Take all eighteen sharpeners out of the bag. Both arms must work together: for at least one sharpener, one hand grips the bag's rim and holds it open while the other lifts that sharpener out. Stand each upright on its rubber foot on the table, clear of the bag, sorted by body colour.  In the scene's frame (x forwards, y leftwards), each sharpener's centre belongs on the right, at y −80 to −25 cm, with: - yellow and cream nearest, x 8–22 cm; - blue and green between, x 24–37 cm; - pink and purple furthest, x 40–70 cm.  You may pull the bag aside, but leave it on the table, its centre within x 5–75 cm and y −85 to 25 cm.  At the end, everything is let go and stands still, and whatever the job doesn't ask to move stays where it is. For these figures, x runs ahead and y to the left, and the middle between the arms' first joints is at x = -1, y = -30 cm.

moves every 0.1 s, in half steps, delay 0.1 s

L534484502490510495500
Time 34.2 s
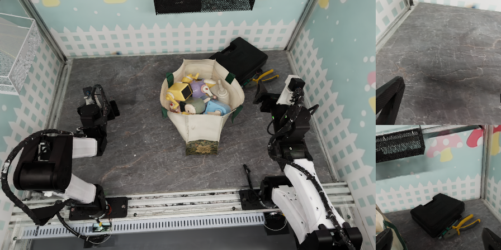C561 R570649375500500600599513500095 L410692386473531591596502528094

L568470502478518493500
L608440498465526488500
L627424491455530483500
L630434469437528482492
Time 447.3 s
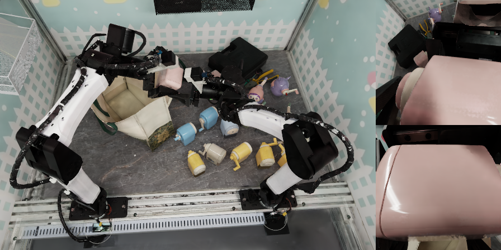C561 R486648369401499515515475596061 L492638373588546516499534406094

R510520503 L455488489494498504500
R506516498 L429468482
R502510496 L409444477
R500502498 L404436467496500496500
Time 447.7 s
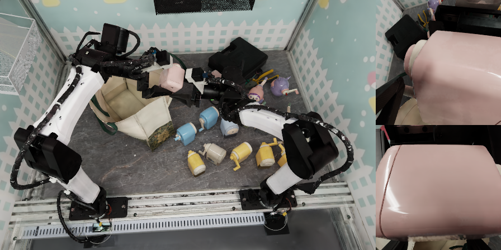C561 R487650370401502517516477596061 L485638374585549518502530405094

R500500498 L408444457488496493500
R521486519490510499490 L423468452478484491500
R542472540482520499490 L439478449473476486500
R568486578472532498490 L445480443471464482500
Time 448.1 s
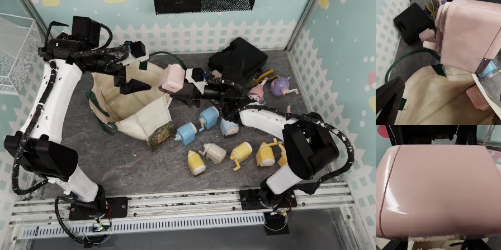C561 R489650371402503519517478596061 L469634373583551523511525404094

R578504607464540498490 L443478447469454480500
R583532625460544498490 L436480454469446478500
R583554629456546500490 L432484462471440478500
R585576629456544500490 L426492464471436478500
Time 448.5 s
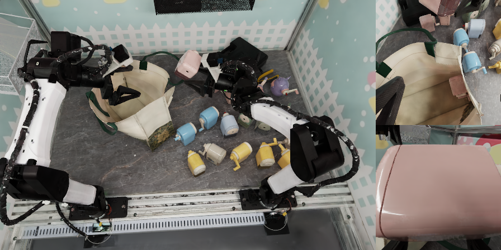C561 R501649383406507534533488594061 L460635366581550532532509406094

R587586627456544502490 L424494464473436480500
R591584621460544504490 L420494467475434481500
R594576615464544504490 L419498471475434481500
R596576610468544506490 L419508475475434479500
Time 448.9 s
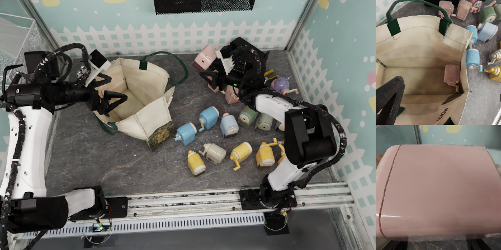C561 R518664403419519555557509582061 L445637359569550552565489425094

R598578606470544506490 L419514479475436479500
R600586604472544504490 L425518484475440479500
R600588602472544504490 L429516486477444479500
R592590609474544501490 L441516487481452481500
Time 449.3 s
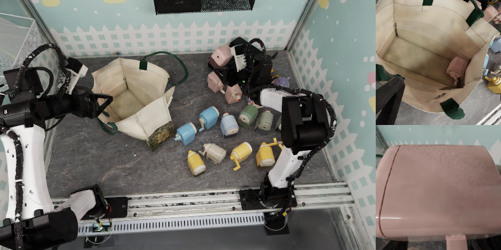C561 R534677417432529568574522564061 L432641356553553566584472454094

R582594615474544499490 L449514487485458483500
R523578621482534491490 L471504488493472490500
R469564622489526483490 L486494491498486494500
R410532601497512478490 L496488492504494498500
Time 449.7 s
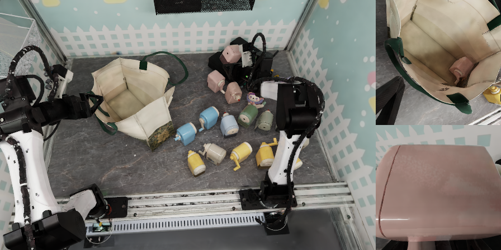C561 R545690435448539576585527544061 L424645355544556570589462475094

R366508575505500476490 L498486494506498500500
R345496543509492474490 L500488494506498500500
R350494530511492475490 L500486494506500502500
R357506516511492477490 L500488494506500502500
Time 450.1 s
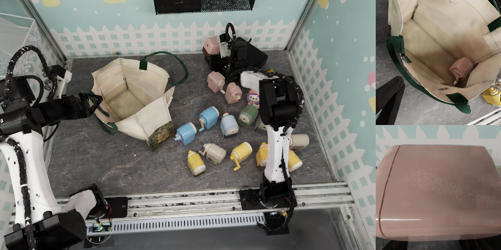C561 R523688445450541576586516548061 L424645354543556571589461477094

R357516508511492477490 L500492496
R380554501511492481490 L502494498
R398584500509494482490 L502496500
R442602505507498488490
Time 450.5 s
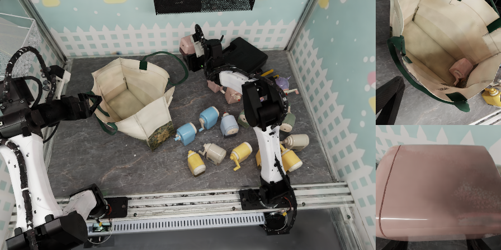C561 R499689443448542574583505556061 L424644354542555572589462477094

R473598515506502492490
R497568522510506499490
R501544522514506501490
R499526518512504503490
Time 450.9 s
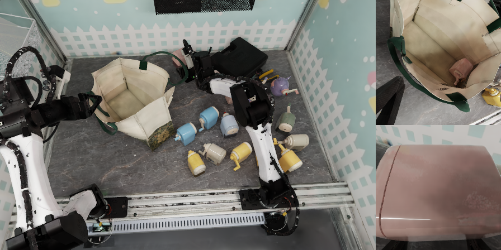C561 R494703442448547572582502557061 L424644354542555572589462477094

R499522514510504503490
R499522510506502502490
R499524510
R500526508
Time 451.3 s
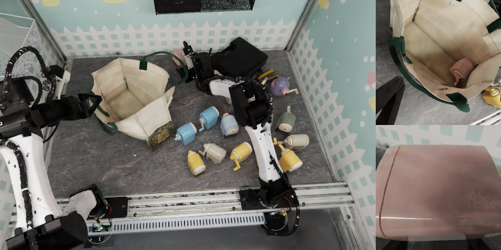C561 R494703443448543574582501557061 L424644354542555572590462477094

R500526508
R500524506
R502514504
R500500504
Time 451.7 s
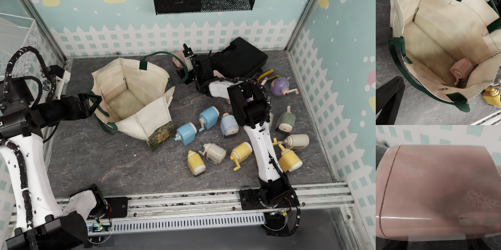C561 R494707443449543574582500557061 L424644354542555572590462477094

R500492504
R500492502
R500496502
hold
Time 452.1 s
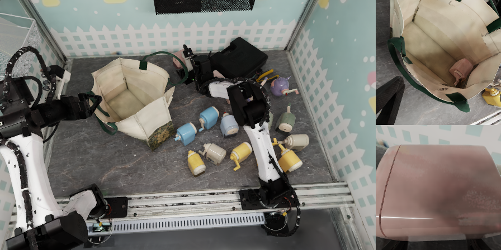C561 R494707444449542575583500556061 L424644354542555572589462477094

hold
R502514498488500491490
R504532494477500483490
R504548492471502480490
R505562490471500478490
